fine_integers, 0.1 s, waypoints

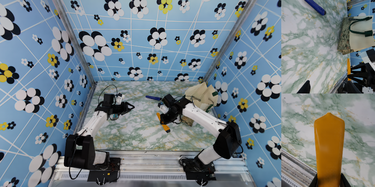R 235 -84 139, 0 30 -96, 44 -86 -27, 27. L 319 142 183, 36 -80 -49, -9 -55 83, 51. Camera -120 71 885, 64 0 -77, 1 -100 0
23502,-8392,13941,-27746,-6366,-917,2680,31906,14246,18278,21054,1146,4425,5063

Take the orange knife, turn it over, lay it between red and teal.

22472,-5402,20941,-23953,-6081,-1085,1532,29946,10226,25278,17544,-372,5582,5476
